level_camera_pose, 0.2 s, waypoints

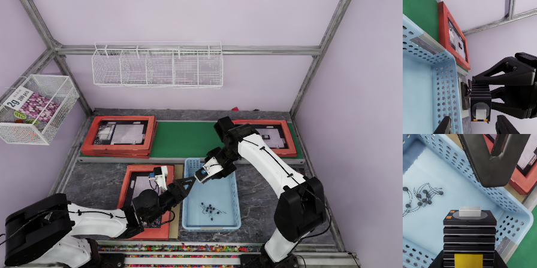R 41 703 383, -42 91 -3, -60 -25 76, 36. L -34 705 344, 72 12 68, 28 -95 -13, 45. Camera 873, 1 78 63, 100 -1 0
R510676346458591497440475576036 L491676336572512568528405487045

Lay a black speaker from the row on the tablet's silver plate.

R510676346458591496440475576025 L494675334577510562524404486045
